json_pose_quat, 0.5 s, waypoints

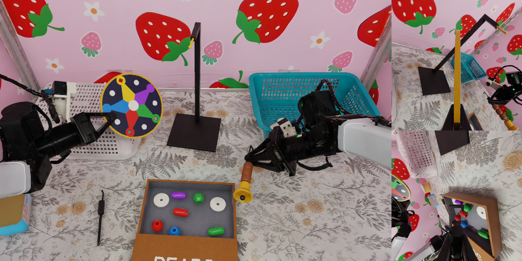R 335 -129 137, 18 79 -59, -29 -53 -80, 14. L 394 205 215, 67 -73 -11, -50 -55 67, 5. Camera -119 0 714, 69 1 -73, 1 -100 0
{"right": {"position": [0.335, -0.129, 0.137], "rotation": [0.453, -0.874, 0.172, -0.012], "gripper": 0.014}, "left": {"position": [0.394, 0.205, 0.215], "rotation": [0.471, 0.743, -0.036, 0.474], "gripper": 0.005}}

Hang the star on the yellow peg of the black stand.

{"right": {"rotation": [0.453, -0.874, 0.173, -0.012], "gripper": 0.000}, "left": {"position": [0.397, 0.149, 0.251], "rotation": [0.470, 0.669, -0.284, 0.501], "gripper": 0.000}}
